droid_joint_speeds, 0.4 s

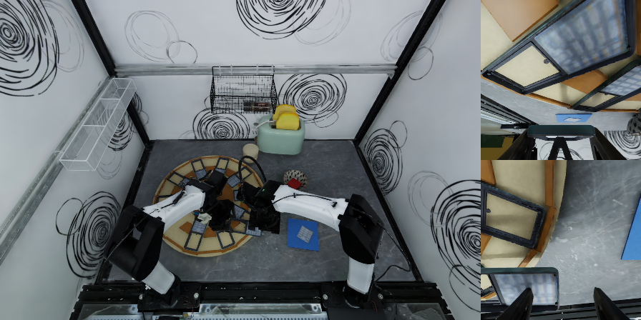R joints 55 109 84 -66 -1 64, 205 -16 90, -1 0 -100, -17 -99 0, 63. L joints -29 90 57 -48 27 -110, 227 102 90, -8 -47 -88, 99 -17 0, 53. Camera -123 66 885, 64 0 -77, 0 -100 0

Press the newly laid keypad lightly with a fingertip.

[-0.03, -0.10, 0.21, -0.31, 0.00, -0.03, 0.34, 0.06, -0.06, -0.06, 0.01, 0.00, -0.03, 0.55]
